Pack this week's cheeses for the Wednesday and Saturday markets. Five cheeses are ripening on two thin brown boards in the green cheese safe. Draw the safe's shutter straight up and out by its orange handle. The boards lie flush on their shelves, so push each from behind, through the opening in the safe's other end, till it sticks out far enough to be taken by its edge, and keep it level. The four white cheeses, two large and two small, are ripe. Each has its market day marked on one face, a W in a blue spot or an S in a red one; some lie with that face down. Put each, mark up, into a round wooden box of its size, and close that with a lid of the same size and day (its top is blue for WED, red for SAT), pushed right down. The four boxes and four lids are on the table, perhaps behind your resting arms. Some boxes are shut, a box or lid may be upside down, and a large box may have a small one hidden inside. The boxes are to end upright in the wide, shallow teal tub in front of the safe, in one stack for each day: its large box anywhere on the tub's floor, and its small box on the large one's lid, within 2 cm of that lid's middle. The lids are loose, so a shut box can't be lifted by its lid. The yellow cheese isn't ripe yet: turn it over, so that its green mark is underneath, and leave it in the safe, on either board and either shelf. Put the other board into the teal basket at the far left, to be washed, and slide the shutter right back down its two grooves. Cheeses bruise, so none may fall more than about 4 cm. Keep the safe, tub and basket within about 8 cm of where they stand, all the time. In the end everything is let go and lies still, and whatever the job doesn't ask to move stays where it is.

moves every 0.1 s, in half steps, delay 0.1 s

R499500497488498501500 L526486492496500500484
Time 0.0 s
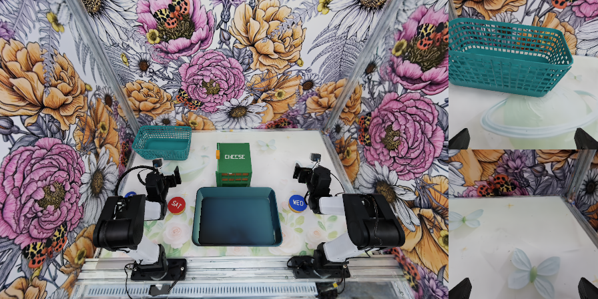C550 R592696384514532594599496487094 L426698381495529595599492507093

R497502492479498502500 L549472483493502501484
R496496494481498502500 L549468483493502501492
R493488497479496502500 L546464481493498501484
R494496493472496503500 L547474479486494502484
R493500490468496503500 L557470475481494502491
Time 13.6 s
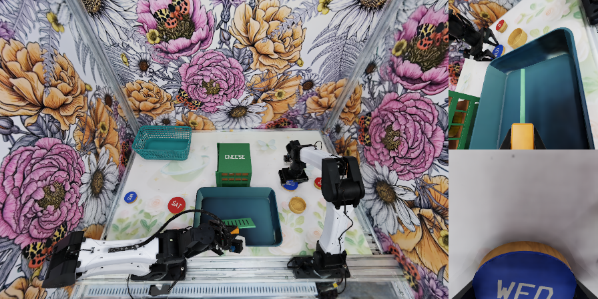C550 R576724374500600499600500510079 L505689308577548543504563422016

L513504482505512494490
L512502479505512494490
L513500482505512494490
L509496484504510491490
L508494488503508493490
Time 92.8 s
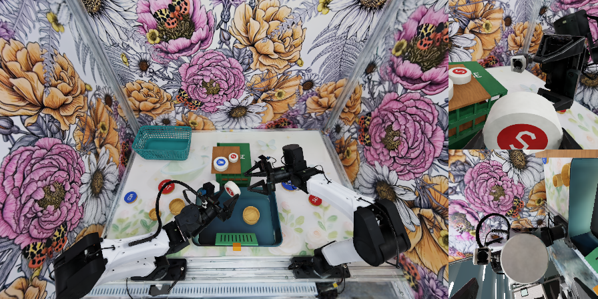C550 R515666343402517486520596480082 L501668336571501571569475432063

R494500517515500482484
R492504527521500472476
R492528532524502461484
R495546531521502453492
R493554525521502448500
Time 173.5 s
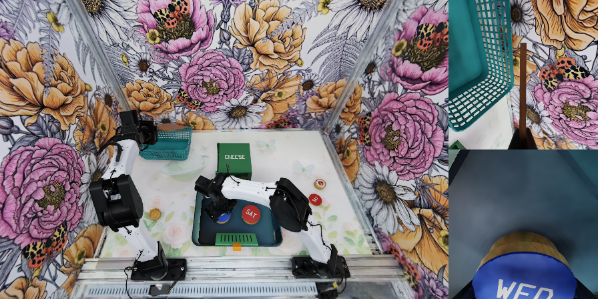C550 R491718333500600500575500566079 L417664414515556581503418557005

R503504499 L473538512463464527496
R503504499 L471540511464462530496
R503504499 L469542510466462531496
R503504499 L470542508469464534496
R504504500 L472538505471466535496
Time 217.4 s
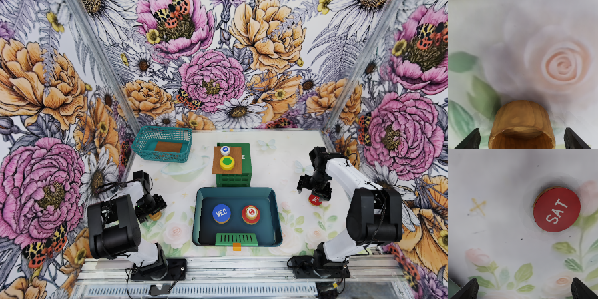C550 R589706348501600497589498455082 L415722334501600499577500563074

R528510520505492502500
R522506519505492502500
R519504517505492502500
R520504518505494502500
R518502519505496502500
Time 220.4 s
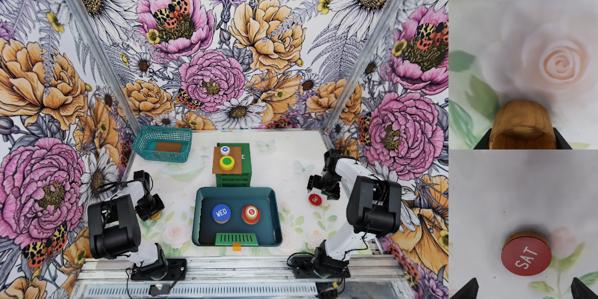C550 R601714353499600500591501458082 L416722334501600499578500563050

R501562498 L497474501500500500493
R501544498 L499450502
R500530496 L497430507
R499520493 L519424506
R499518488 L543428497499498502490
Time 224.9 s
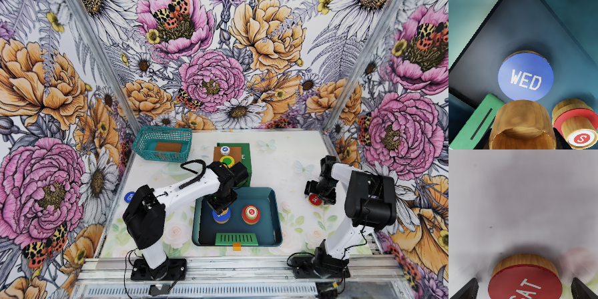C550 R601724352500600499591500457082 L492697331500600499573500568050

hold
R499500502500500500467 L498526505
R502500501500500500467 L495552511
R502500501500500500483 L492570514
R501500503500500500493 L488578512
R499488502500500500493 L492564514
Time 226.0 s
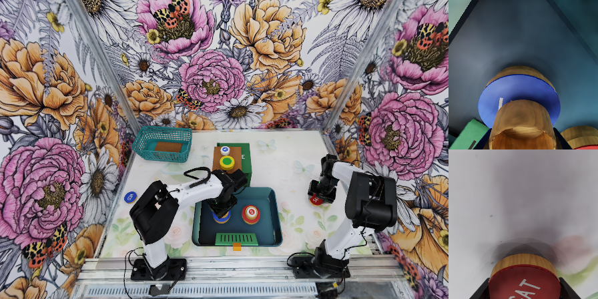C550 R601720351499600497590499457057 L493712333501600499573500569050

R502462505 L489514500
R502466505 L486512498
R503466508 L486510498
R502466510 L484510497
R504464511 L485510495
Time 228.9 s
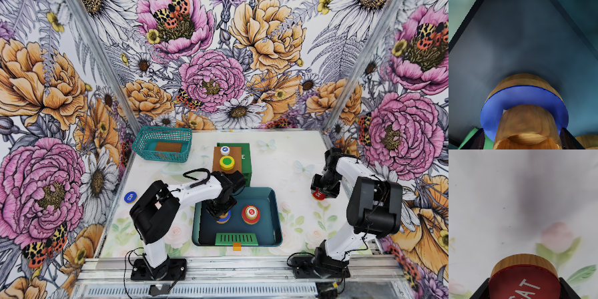C550 R601711352500600500590500457057 L491714333500600499573501568066

R472490489 L499454497
R446480480501502503490 L494442493
R446478478 L492448490
R438472467498504504490 L489440491
R433474463498508505490 L487434490499502502500
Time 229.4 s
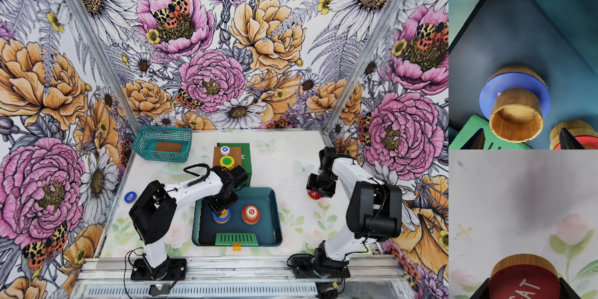C550 R595708352500600502591501459057 L492707334500600500573500568066

R421474456495508506490 L490424493
R439482461495508506490 L488442492
R442480463495510506490 L482440501504512500500
R437480460496512505490 L474436508509520500500
R424476455496510505490 L474420523516526499500
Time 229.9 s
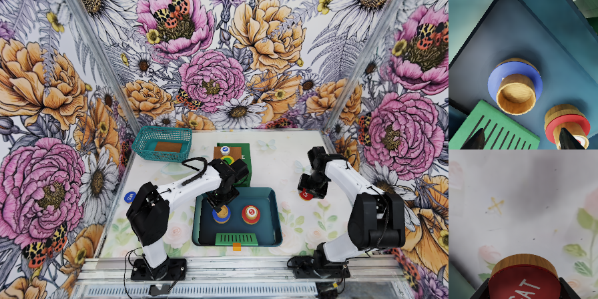C550 R584703349498600504591503459057 L493698335500600501574499567066

R443482461496508505490 L480434520514522498500
R447484463496512505490 L478434519515524500500
R441486460494512504490 L477434521514528504500
R425482457496510505490 L476422529518532504500
R445486466497510503490 L479438521514524502500
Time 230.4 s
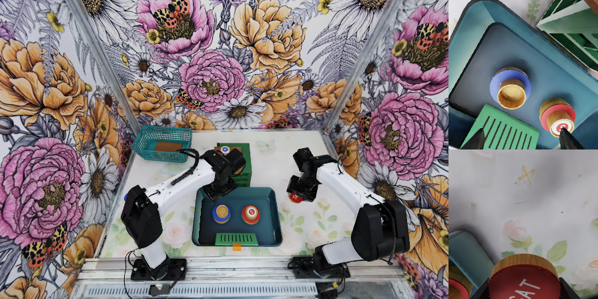C550 R569699343495600504591506458057 L491685341502599511583492556066

R448486470498512504490 L478444523515526505500
R442486469498512504490 L480444528517528506500
R425484466501510503490 L484434541522532505500
R445484475501510503490 L486450531515524505500
R446484480503514503490 L488462536515524507500
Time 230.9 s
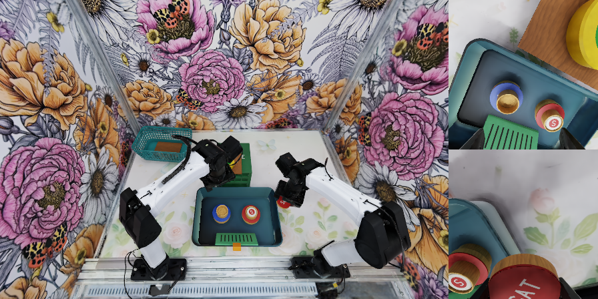C550 R554698337493600503591507458057 L489673348504598522590487542066

R441486480503514503490 L492470542516526509500
R424488474503512503490 L496468557519530511500
R443490485504510502490 L499478546516524509500
R445496490504514502490 L502486554517524512500
R440500488504514502490 L506490564518526513500
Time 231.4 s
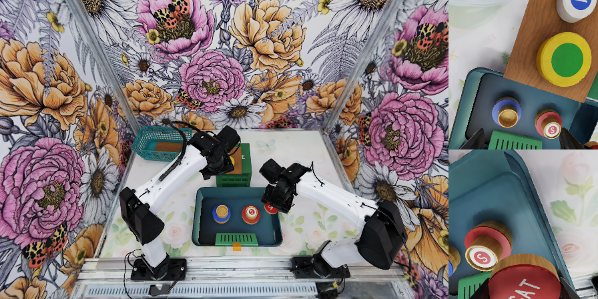C550 R542696331491599504589510456057 L488667356504595530595487529066

R422500482504512502490 L511488582522528514500
R441500491504510500490 L512492565517522510500
R454500499504512500490 L516492571520522509500
R466500502505512498490 L518492572520522509500
R465500500505510498490 L518492581522522510500
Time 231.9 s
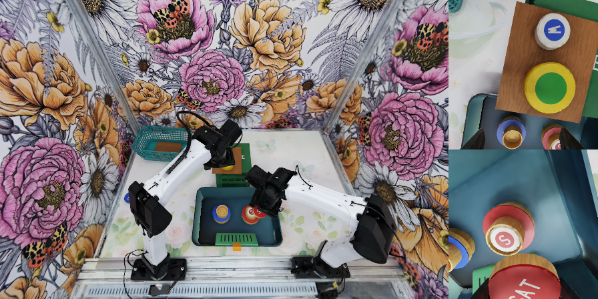C550 R530696327489599505588512454057 L489666366501593537598493516066

R466500498505506498490 L516494575522520510500
R477500503505506498490 L514494557516516507500
R490500507505506498490 L513492548515514505500
R496500509505506498490 L512490545516512503500
R499500508503504497490 L511492544514510502500
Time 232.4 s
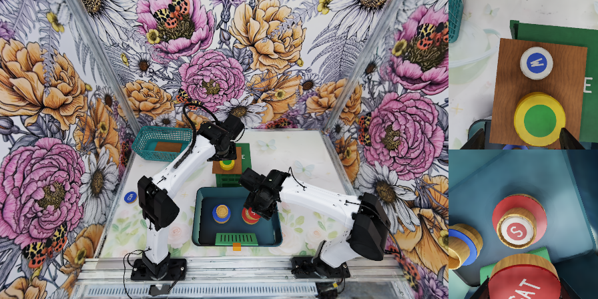C550 R525696326489599506587513452057 L491667376500590544600498506066

R499500508 L511494543514510504500
R499500506 L512494541512508503500
R499500506 L511494538512508503500
L511492538513508501500
L508492535513506501500
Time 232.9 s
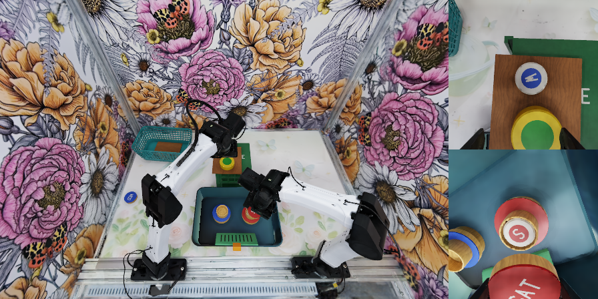C550 R525696327489599507586513451057 L492667380499588547600501501066

L508494530511504500500
L508494526509504500500
L508494521508502497500
L507494519508502497500
L507494519508502497500
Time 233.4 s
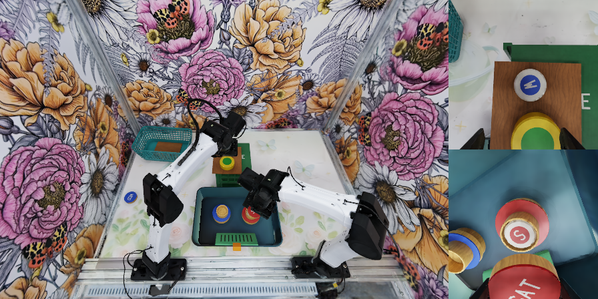C550 R525696327490599508586513451057 L492667382498587549600502500066

L507494519508502497500
L504496515505502498500
L504498511
L502500505
hold
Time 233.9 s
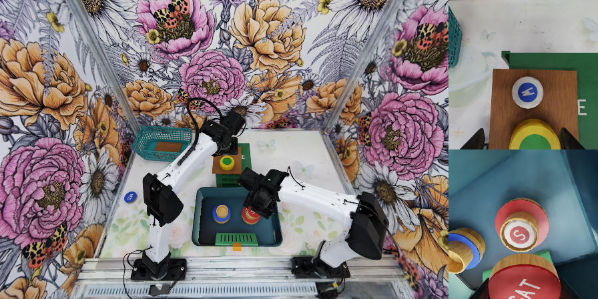C550 R525696327490599508586513451057 L493666384500586551600501499066

hold
hold
hold
hold
hold
hold
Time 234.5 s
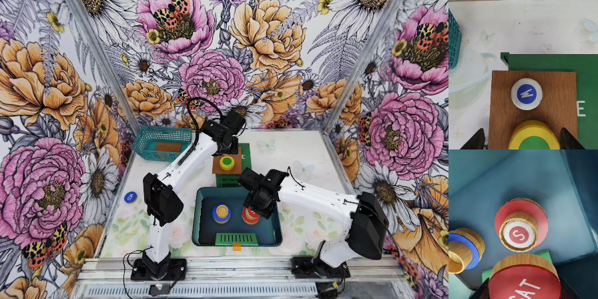C550 R525696327490599508586512451057 L493666384500586552600501499066

hold
R502520505 L503522512
R504536511 L507536523
R505540513 L506540525
R506546511 L504546524
R504542515 L504542520
R505540513 L507536519
R504536511 L507532514
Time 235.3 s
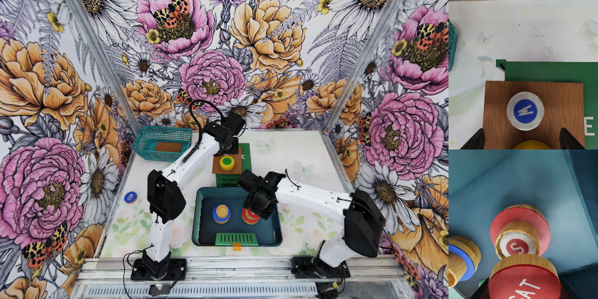C550 R525701328491599507586512451057 L494671389499586552600501499066

R503530508 L506530511
R501524507 L503530508
R502524505 L503530508
R503524503 L501532507
R504526502 L501532507
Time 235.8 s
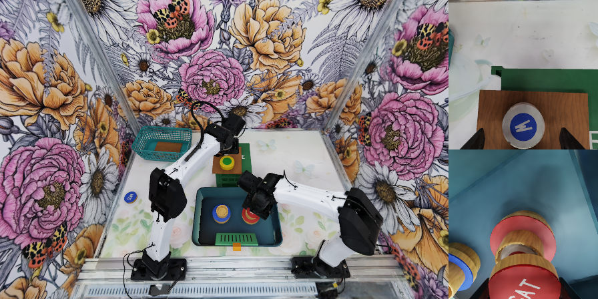C550 R525705330490599508586513451057 L494675392499585553600501500066

R504522502 L503528503
R506518501 L504522500
R506514501 L503516497
R507512499 L502516495
R507512499 L502516495
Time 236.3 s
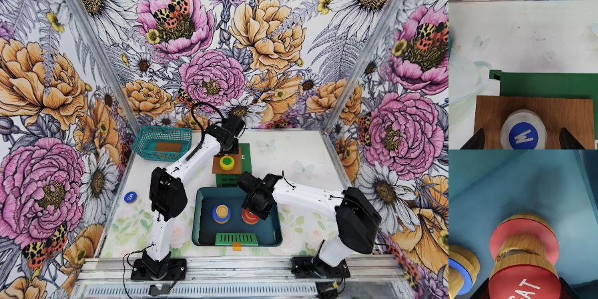C550 R524706331490599508586513451057 L494677393499585553600501500066

R508512497 L502512495
R507510499 L503504497
R503506497
hold
hold
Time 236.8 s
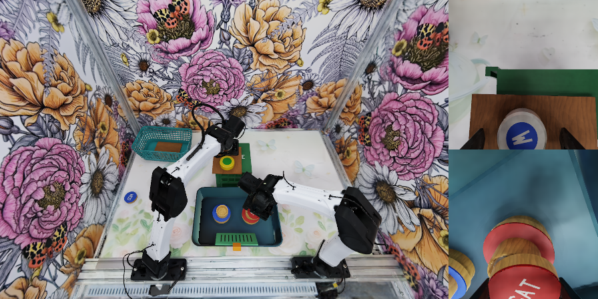C550 R526708330491599507587512451057 L495678393500586551600501499066

hold
hold
hold
R494498504 L498502499500500500466
R490498508 L498502499500500500466
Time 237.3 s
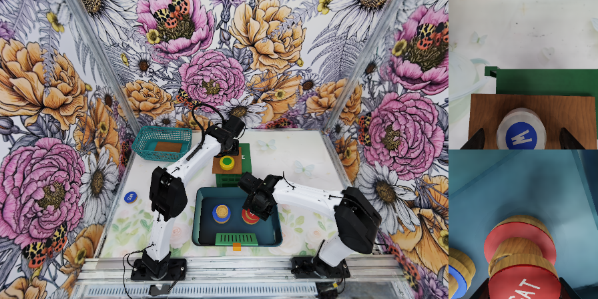C550 R525708330490599507587512451057 L495678392500586551600501499058

R487500509 L500500500500500500483
R485500513 L498498499500500500493
R486502511 L500488500500500500493
R487506509 L500478500500500500493
R490508508 L500464500
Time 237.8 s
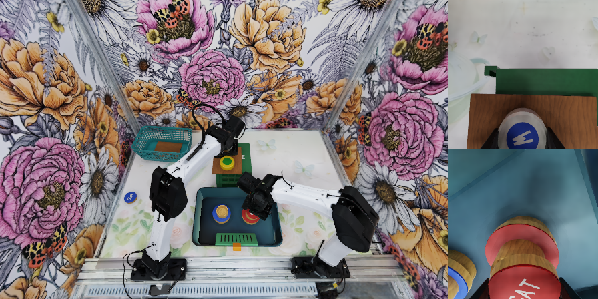C550 R525709331490599507587512451057 L495679392500586551600501499041

R490512507 L500456500
R493512506 L496464498
R497510503497500497490 L495472496
R500504500 L494480493
R500504500496500494490 L496478494
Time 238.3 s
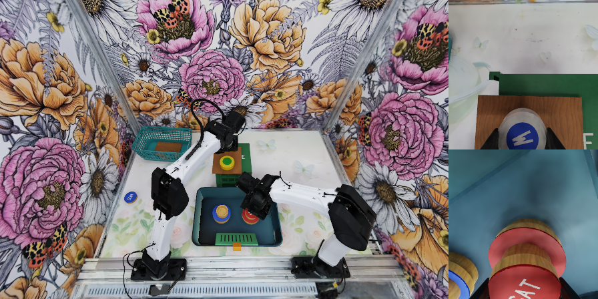C550 R524710332490599507587512451057 L495673393501585552600500499041

R500504500494500493490 L496476494
R501506498493500490490 L498476495
R501504498494500493490 L497480497
R503506497491500487490 L496488494
R506508496485500480490 L496494494
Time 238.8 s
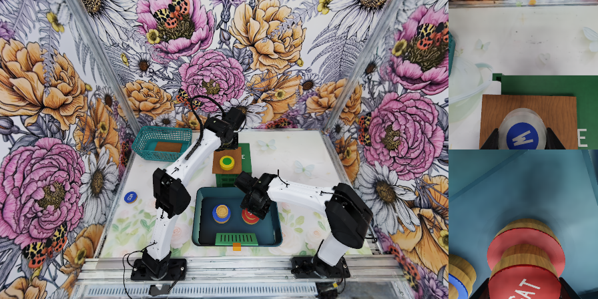C550 R524710332493600505587509451057 L495669393501586552600500499041

R506508496486500483490 L497494497
R507506494492500490490 L499494497
R507506494496500494490 L499492497
R506506496496500494490 L498494499
R506506496496500494490 L500496500
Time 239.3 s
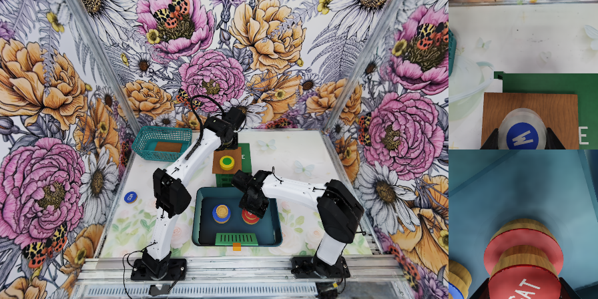C550 R524711332498600500587502451057 L495669393500586551600501499041

R506506496496500494490
R506506496
R506504496
R506504496
R506504496
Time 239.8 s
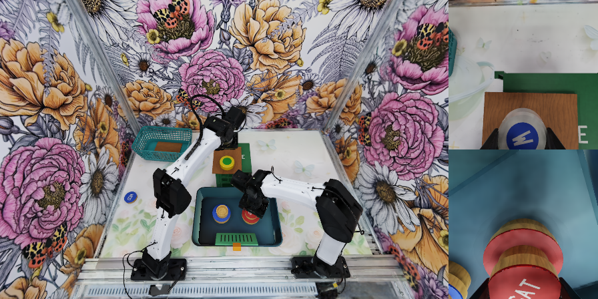C550 R524711332499600500587500451057 L495669393500586551600501499041

R504504495
R506504496
R506504496
R506504496499502497526
R506504496499500497526
R503502497500500500518
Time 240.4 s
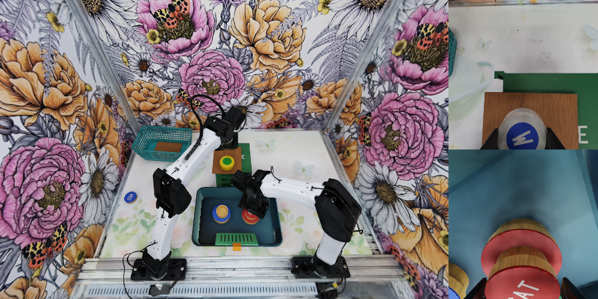C550 R524711331500600499587499451064 L495669393500586551600501499041

R496490505505500504500
R492486507506500507500
R491486509506500507500
R491486509506500507500
R492488507506500505500
R492490507505500504500
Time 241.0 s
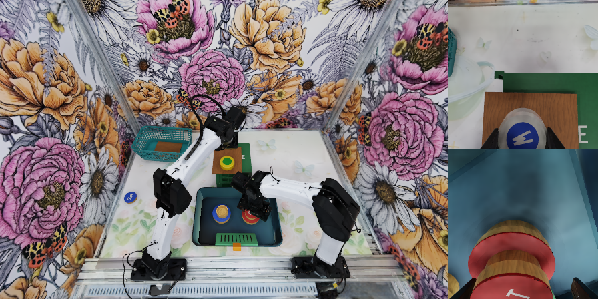C550 R525712330502600497587496451082 L495669393500586551600501499041

R493494506
R496484505
R497472503
R497452503
R499438502
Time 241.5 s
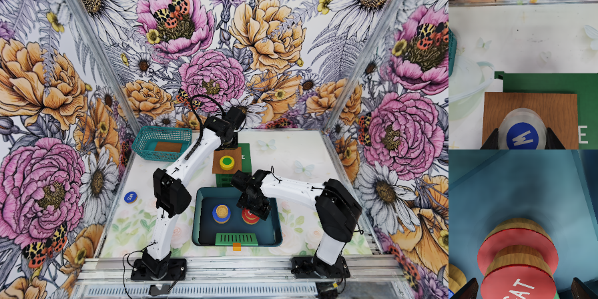C550 R524710331501600498587499451082 L495669393500586551600501499041

R504424500
R511416496
R541432501502488495500
R571450508508476493500
R573474509507476490500
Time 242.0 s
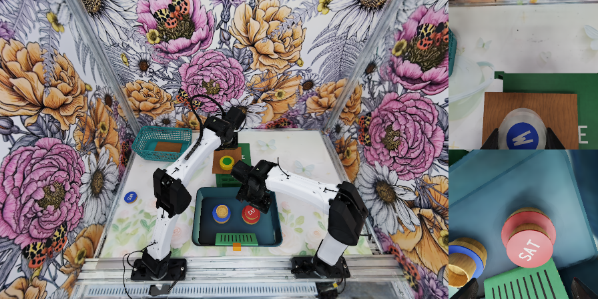C550 R524696333497600502588504453082 L495669393500586551600501499041

R577488513508470488500
R578496516509464489500
R570500514509466491500
R562494519511468494500 L506488472
R549494522511468496500 L511476446
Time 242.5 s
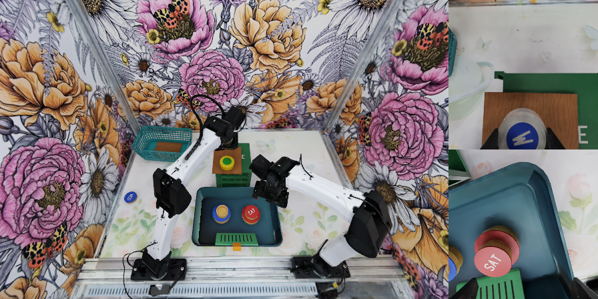C550 R539692336500600509594503467082 L495669393500586551600501499041

R536500517509472495500 L509474441
R523504513504480495500 L511456424503496499490
R506504507502486496500 L504440414505494498490
R500506504501492498500 L500438403505492498490
R498506504 L493452424504492500490
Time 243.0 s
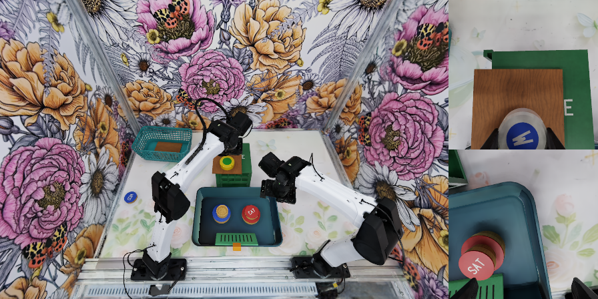C550 R545691338500599512598503478082 L499666382501587550600501497041

R498506504 L487468422504490502490
R499506502 L483486416501490503490
R499506502 L481492401501490503490
R500506500 L486482425504492500490
R500504500 L483490431505492498490
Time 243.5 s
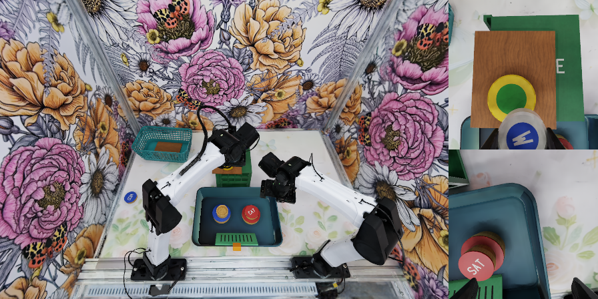C550 R545691339500599513598503480082 L501665367500587549600502497041

R500504500 L476506432507490499490
L472526421504490500490
L483510442508492497490
L486510448510492493490
L484518449510490493490
